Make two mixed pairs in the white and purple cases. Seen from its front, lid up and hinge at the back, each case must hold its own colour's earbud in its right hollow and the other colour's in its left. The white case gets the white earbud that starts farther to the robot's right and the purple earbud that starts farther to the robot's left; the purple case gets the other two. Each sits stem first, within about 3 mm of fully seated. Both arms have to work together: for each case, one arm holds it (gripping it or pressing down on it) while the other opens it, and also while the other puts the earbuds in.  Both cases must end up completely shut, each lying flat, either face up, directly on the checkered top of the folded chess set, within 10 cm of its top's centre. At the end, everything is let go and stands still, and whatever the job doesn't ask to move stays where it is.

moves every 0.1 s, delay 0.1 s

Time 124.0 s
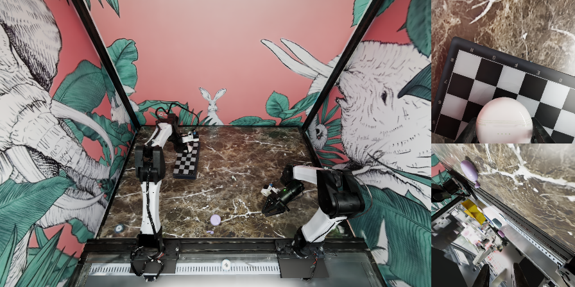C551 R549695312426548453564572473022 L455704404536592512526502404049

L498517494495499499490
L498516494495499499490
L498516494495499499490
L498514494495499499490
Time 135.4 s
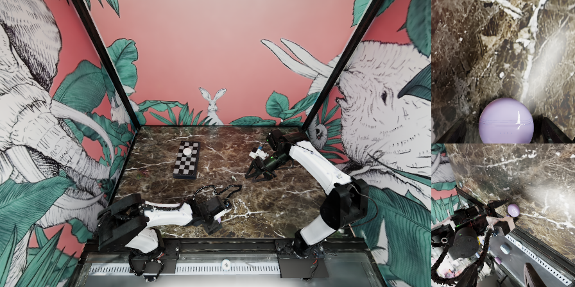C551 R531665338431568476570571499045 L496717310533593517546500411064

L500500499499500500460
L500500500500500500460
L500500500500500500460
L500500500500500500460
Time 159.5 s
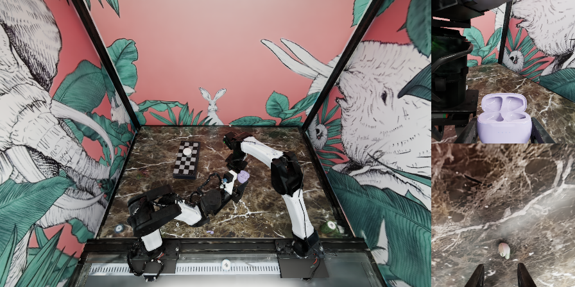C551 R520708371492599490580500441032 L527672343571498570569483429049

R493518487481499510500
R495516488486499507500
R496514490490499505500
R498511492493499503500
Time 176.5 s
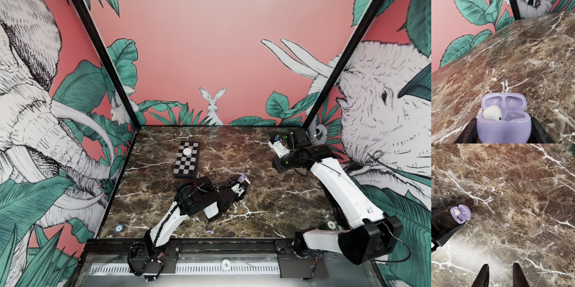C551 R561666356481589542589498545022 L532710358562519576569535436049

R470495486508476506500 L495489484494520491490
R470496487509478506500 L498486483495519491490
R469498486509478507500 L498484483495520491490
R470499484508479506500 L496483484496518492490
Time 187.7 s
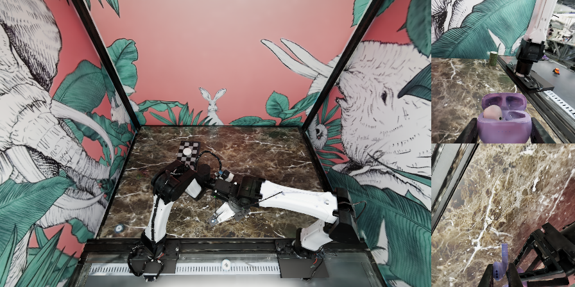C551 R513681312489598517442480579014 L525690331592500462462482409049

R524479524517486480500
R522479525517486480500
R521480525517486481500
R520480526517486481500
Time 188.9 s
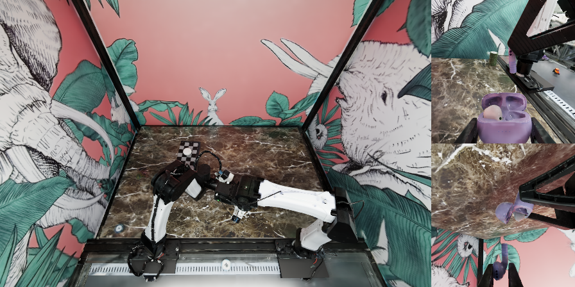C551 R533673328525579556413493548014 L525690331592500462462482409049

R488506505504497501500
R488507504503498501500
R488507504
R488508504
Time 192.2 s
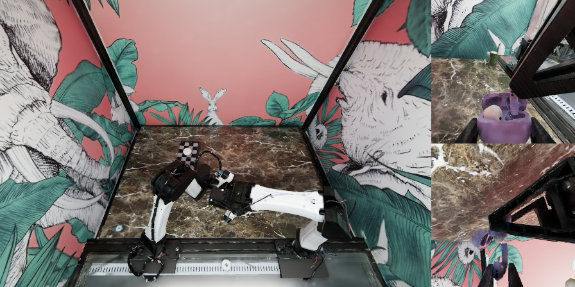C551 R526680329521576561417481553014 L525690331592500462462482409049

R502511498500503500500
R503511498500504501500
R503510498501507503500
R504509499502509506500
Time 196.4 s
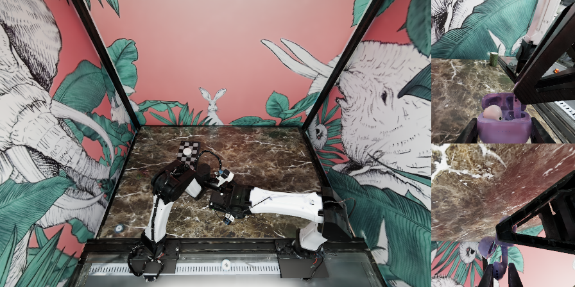C551 R527681328522575562417481553013 L525690331592499462462482409049

R504494501 L500502500
R502496502 L500502499
R501497502
R500499502
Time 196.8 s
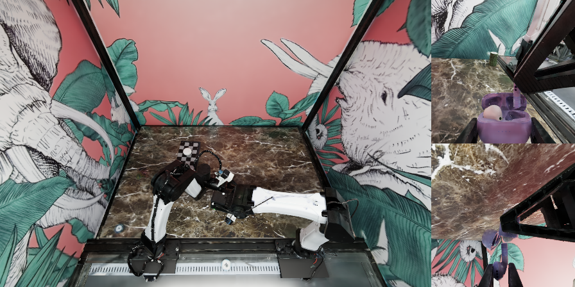C551 R528680328522575562417481553013 L525690331592500462462481409049

hold
hold
hold
hold
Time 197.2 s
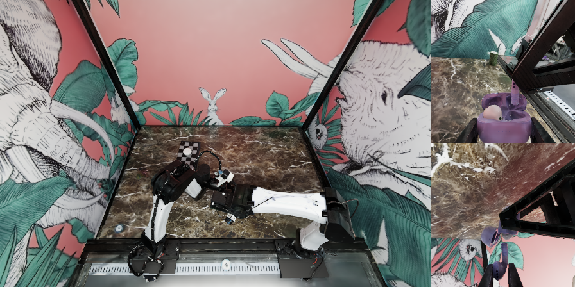C551 R528679328522574563417481552013 L525690331592500462463481409049

R498501501499499499500
R497503503499498498500
R496504502
R495506502
R494508501
R494509501
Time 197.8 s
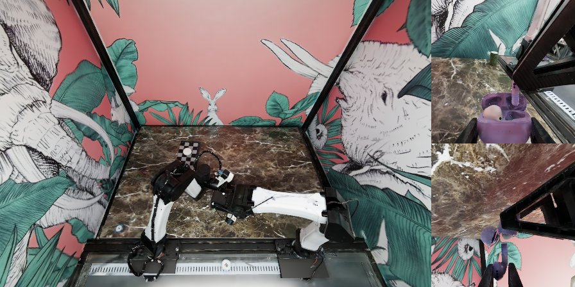C551 R528679328522574563416482551013 L525690331593500462463481409049

R494510501
R495511501
R495512501
R496512500
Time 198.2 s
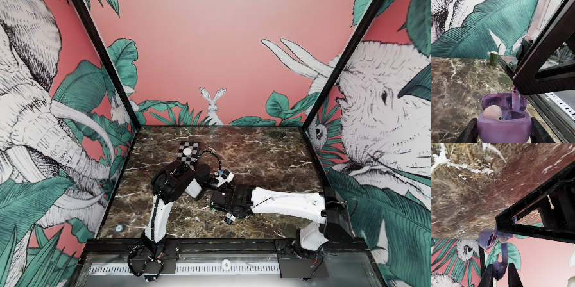C551 R527680328521574563416481551013 L525690331593500462463481409049

R497511500500501499500
R497511501500502500500
R497510501501505503500
R497510501502508506500
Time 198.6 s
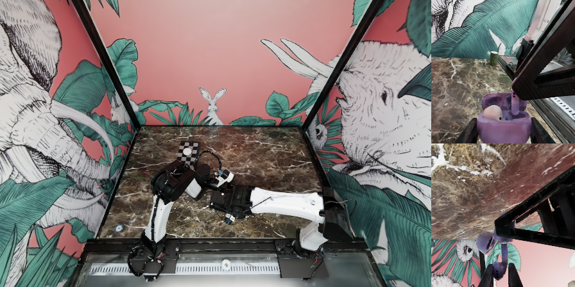C551 R527681329521574563416481551013 L525690331593500462463481409049

R498509501502511508500
R498509502503512509500
R497508502503512509500
R497508501503512509500
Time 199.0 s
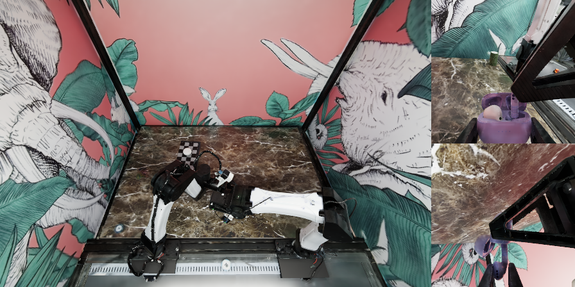C551 R527681329521574564421475555013 L525690331593500462463481409049

R497509501502511507500
R497509501502510506500
R497509501501507504500
R496509501501505503500
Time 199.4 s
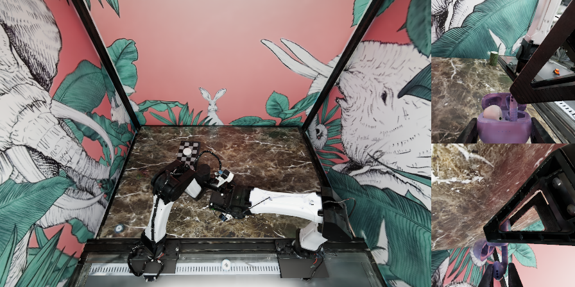C551 R526682329521574564428468561013 L525690331593500462463481409049

R496509500500502501500
R496511500
R495513500499499498500
R494516500498498497500
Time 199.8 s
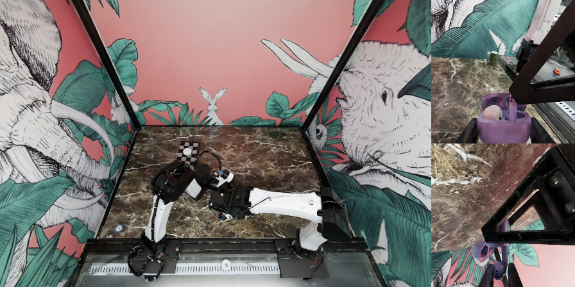C551 R526682329521574564430466563013 L525690331593500462463481409049

R494515500498498497500
R494515500
R495514499
R495514499
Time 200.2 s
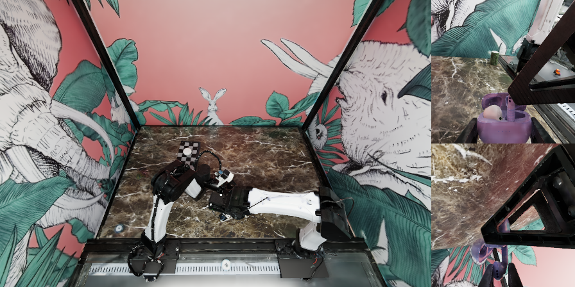C551 R526682329522573565428467561013 L525690331593500463464480409049

R494514499
R494514498497500500500
R500500500500500500500
R500500500 L500498500
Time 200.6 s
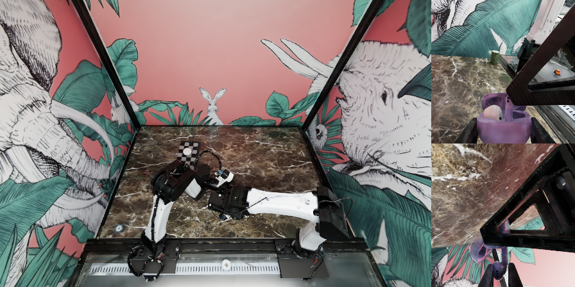C551 R526683330523572566427468561013 L525691331593500463464479409049

L500497500
L500497500
R500497499499500501500 L500498500
R502494498 L500498500
R504491497495495499500
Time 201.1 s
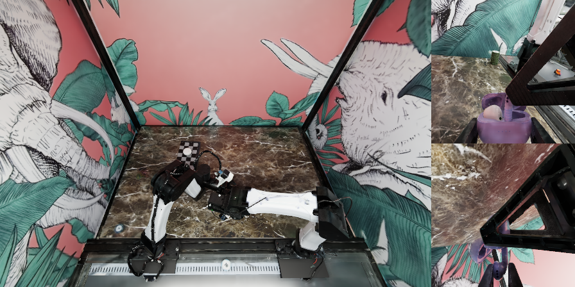C551 R526682330523571566427468560013 L525691331593500463464480409049

R505487495491491497500
R506485494488487495500
R507483495487486494500 L500502500
R505487496491489495500 L500504500497500502490
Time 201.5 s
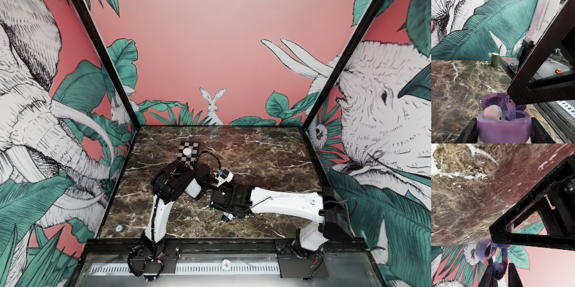C551 R527681329520575562421475556013 L525689331593499463463484408049

R502492497494492497500 L500504500497500502490
R500496498497496499500 L500503500498500502490
R501495499 L500503500
R501494500 L500503500
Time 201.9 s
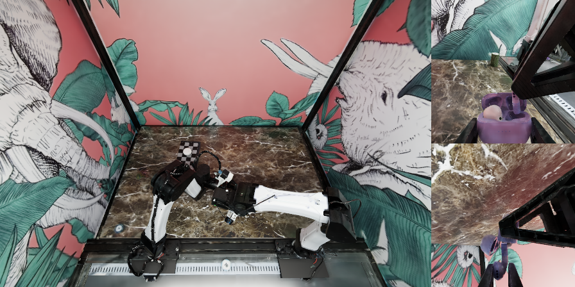C551 R528681328519578559416481551013 L525689331593499463463483409049

R501494500
R502494500
R502494500
R502494500
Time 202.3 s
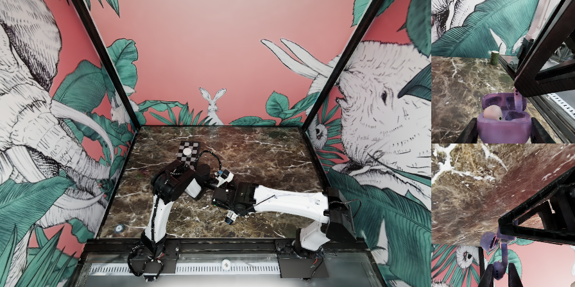C551 R527681328519579559416482551013 L525691331593500463463481409049

R502494500
R502494500
R502495500
R501496500
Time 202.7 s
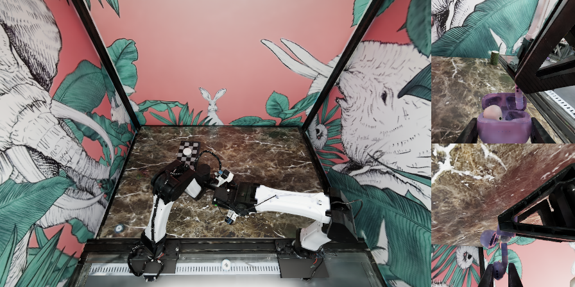C551 R527680328518579559416481551013 L525691331593500463463481409049

R500497500
R499498500
hold
hold
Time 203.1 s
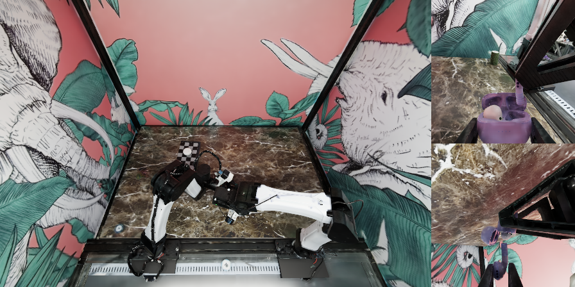C551 R528679328518579559416481551013 L525691331593500463463481409049

hold
R499502502
R499503503500499499500
R499504505
R499505506
R497507504
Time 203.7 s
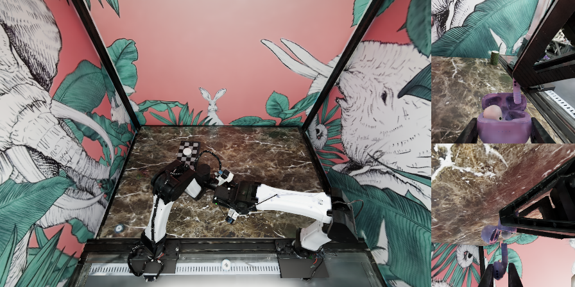C551 R528679329518579559416482551013 L525691331593500463463481409049

R496509503
R496510501
R496512501
R497513500
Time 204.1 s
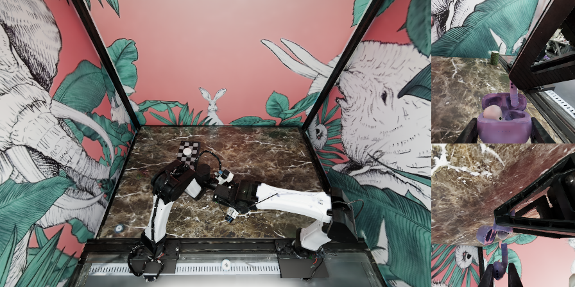C551 R527679330517579559416480551013 L525690331593500463463481409049

R497514500
R498515499499499497500
R498516499499499497500
R499516499499500498500
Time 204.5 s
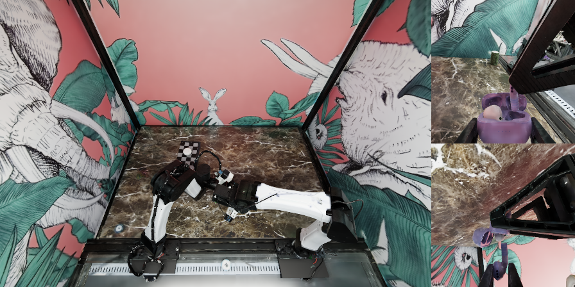C551 R527679330516579559416479551013 L525690331593500463463481409049

R499516499499501498500
R499515499500505501500
R499514499501508504500
R499513500502511506500
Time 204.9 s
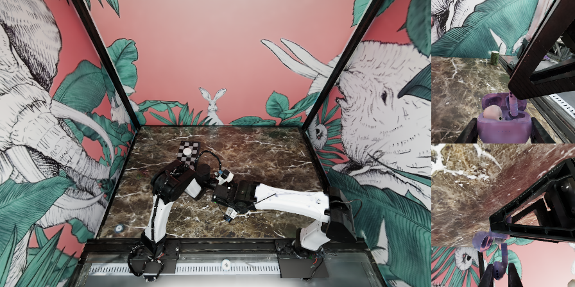C551 R526680330517579559417478552013 L525690331593500463463481409049

R500513500502512507500
R500513500502512507500
R500513500502512507500
R500513500502511506500
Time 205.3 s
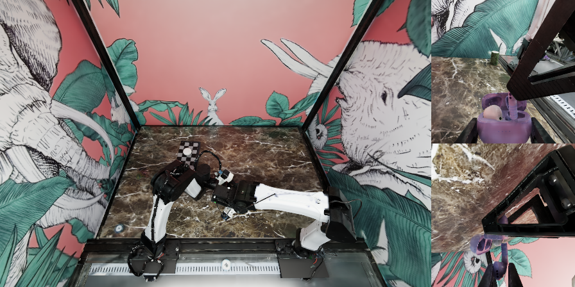C551 R526681330516579559425471559013 L525690331593500463463481409049

R500514500501510505500
R500514500501507503500
R500515499500505501500
R500516499500502499500
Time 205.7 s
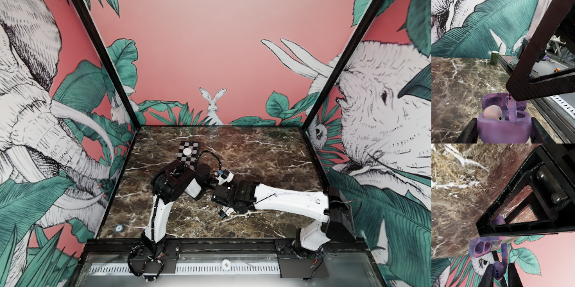C551 R526681330516579560431466564013 L525690331593500463463481409049

R499516499499500497500
R498518499499498496500
R496520499499497495500
R496519499499497496500
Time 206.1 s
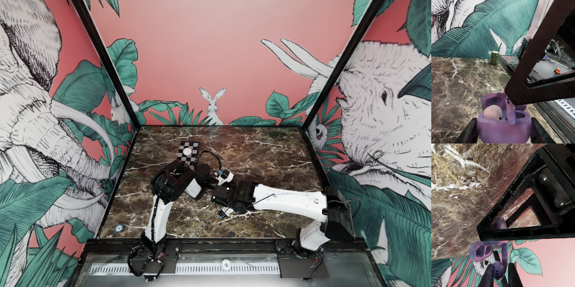C551 R526682330517579559431466564013 L525690331593500463463481409049

R497519499498498496500
R498519499498498496500
R498518498498498497500
R497518498498498497500
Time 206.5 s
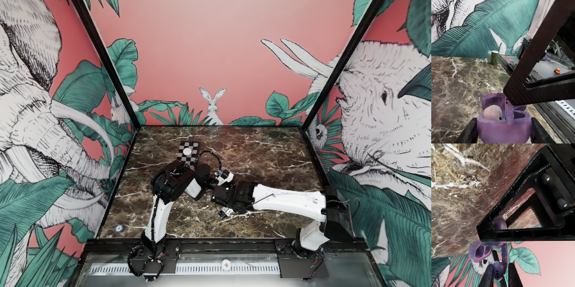C551 R526682330517578560430467563013 L525691331593500463463481409049

R497518497498499497500
R497516498498499498500
R500500500500500500500 L500497499
R500500500 L500496498502501498490
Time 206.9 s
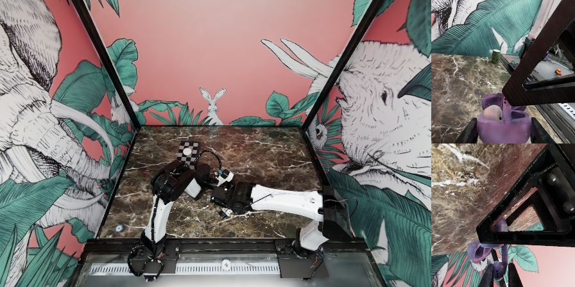C551 R526683331519576562429467562013 L525691332593501464465478409049

L500496498502502498490
L500496498502502498490
R498501498 L500497498502502498490
R498501498 L500497498502502498490
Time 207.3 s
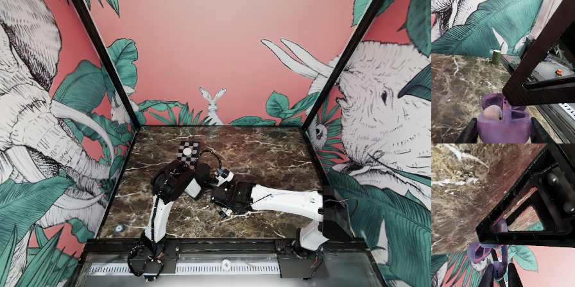C551 R526683332519576562429467562013 L525691332593501464465479409049

R498502498 L500498498
R498502498 L500499497
R498503497
R497504497
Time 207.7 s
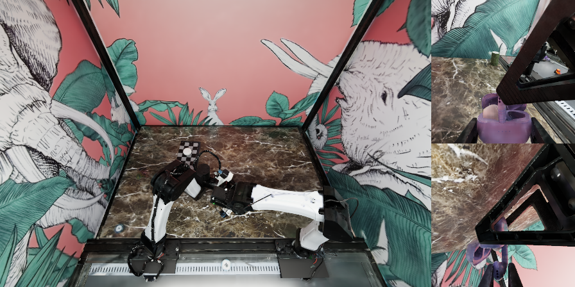C551 R526682332519575563429467562013 L525690332593500463464481409049

R497504497
R497504497
R499500497498500501500
R500497497
R503493496497494497500
R504489495495489493500
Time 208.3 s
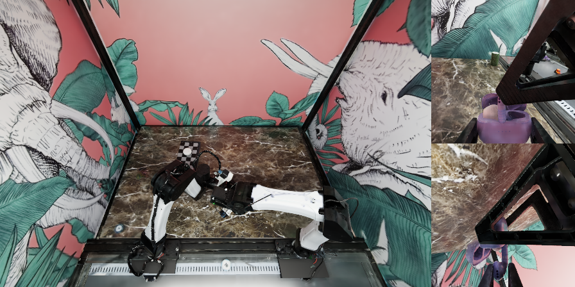C551 R526682332519575563428467561013 L525690332593499463463482409049

R507487493494485489500
R509486492494483487500 L500503501
R507491494496487489500 L500504503497498502490
R506495495497491492500 L499505505497497503490
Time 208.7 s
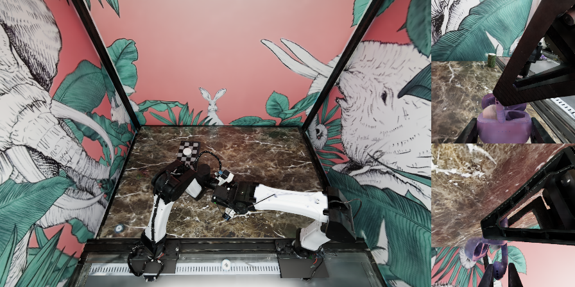C551 R527680331518577562419475554013 L525689330592499460460485410049

R505497496498495494500 L499505505497496503490
R505496497499497496500 L499505505497497503490
R505496498501498497500 L500504503497497503490
R505495499501499497500 L500503502497498502490
